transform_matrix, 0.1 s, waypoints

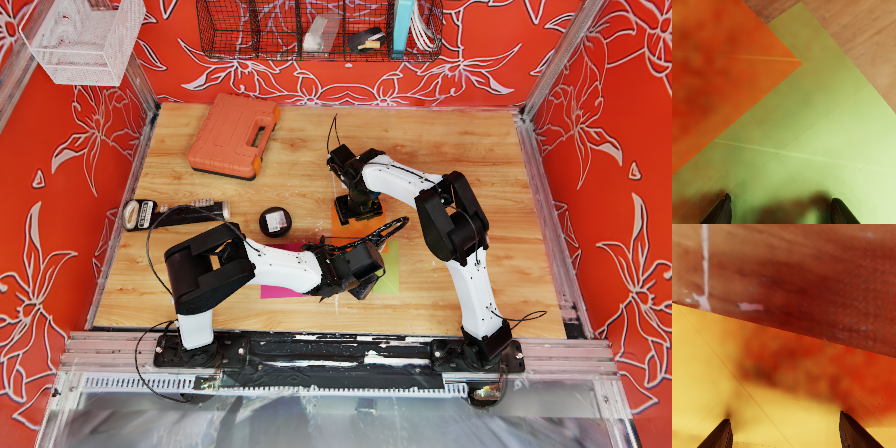R 342 -40 15, 4 2 -100, 30 -95 -1, 58. L 192 -53 15, 42 -36 -84, -65 -76 0, 57. Camera -180 11 937, 48 0 -88, 1 -100 1
right matrix: 0.952 0.303 0.044 0.342 0.302 -0.953 0.022 -0.040 0.049 -0.008 -0.999 0.015; gripper: 0.058
left matrix: 0.639 -0.647 0.416 0.192 -0.540 -0.762 -0.357 -0.053 0.548 0.004 -0.836 0.015; gripper: 0.057

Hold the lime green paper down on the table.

right matrix: 0.954 0.298 0.031 0.342 0.298 -0.954 0.009 -0.044 0.033 0.001 -0.999 0.009; gripper: 0.056
left matrix: 0.648 -0.643 0.409 0.190 -0.544 -0.766 -0.342 -0.051 0.533 -0.001 -0.846 0.011
